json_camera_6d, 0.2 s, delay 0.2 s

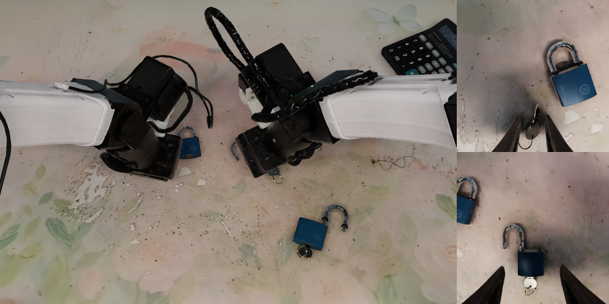R 64 -2 818, -18 21 96, 88 -41 25, 68. L -119 21 832, 7 26 96, 97 19 -13, 30. Camera 716, -1 -56 -83
{"right": {"position": [0.064, -0.002, 0.818], "rotation": [-0.444, -0.890, 0.107, 0.877, -0.407, 0.253], "gripper": 0.068}, "left": {"position": [-0.119, 0.021, 0.832], "rotation": [0.216, -0.946, 0.241, 0.974, 0.190, -0.127], "gripper": 0.030}}

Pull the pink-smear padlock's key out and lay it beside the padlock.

{"right": {"position": [0.063, 0.005, 0.829], "rotation": [-0.434, -0.893, 0.118, 0.883, -0.397, 0.250], "gripper": 0.068}, "left": {"position": [-0.119, 0.006, 0.808], "rotation": [0.220, -0.946, 0.237, 0.972, 0.190, -0.141], "gripper": 0.031}}
